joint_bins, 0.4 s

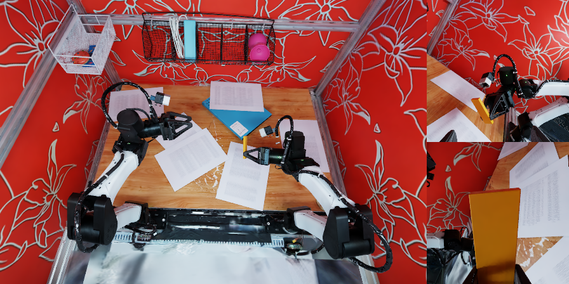R joints 10 67 33 -8 -62 20, 240 -114 181, 21 93 -31, 45 -37 -81, 29. L joints -6 70 43 33 71 -43, 282 112 331, 21 -98 5, -79 -15 59, 65. Camera -121 23 939, 47 0 -88, 3 -100 2

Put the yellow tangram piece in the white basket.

151 150 141 176 124 148 40 128 128 128 128 129 128 171
